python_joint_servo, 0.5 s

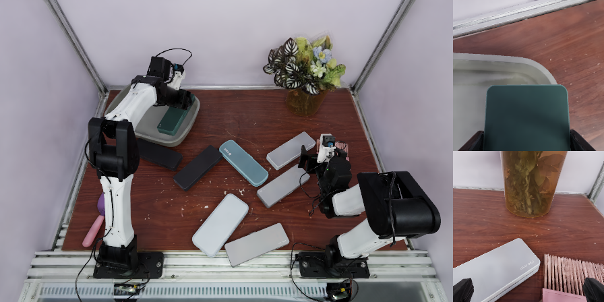R joints 3 92 11 66 5 -2, 362 -306 99, 96 -5 -26, -3 -100 7, 94. L joints -8 130 115 -40 11 6, 566 186 122, 51 -26 -82, -33 -94 9, 69. Camera -111 10 846, 53 0 -85, 0 -100 0
right.servo_j([0.054, 1.598, 0.194, 1.144, 0.082, -0.043])
right.gripper.move(0.094)
left.servo_j([-0.148, 2.269, 2.003, -0.706, 0.184, 0.105])
left.gripper.move(0.069)

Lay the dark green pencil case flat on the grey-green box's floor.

left.servo_j([-0.128, 2.328, 2.070, -0.721, 0.214, 0.126])
left.gripper.move(0.049)
